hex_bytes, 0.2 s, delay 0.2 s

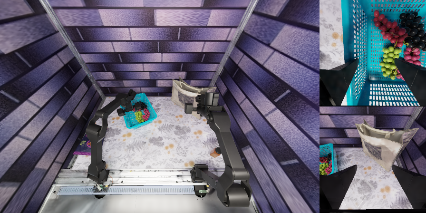R 240 490 407, 0 61 79, 100 1 -1, 86. L -256 695 503, -12 97 21, 89 0 46, 85. Camera 795, 0 77 64, 100 0 0

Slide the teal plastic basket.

8008008008008008000007FE71A7FA800800800021
